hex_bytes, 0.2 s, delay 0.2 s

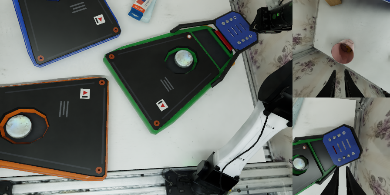R 461 571 489, -6 93 36, 99 1 16, 18. L -438 537 467, -9 95 31, 47 31 -83, 18. Camera 735, 18 92 36, 98 -19 0

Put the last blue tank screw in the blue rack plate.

800800800800800800CFD8007F57F680A800801CF7
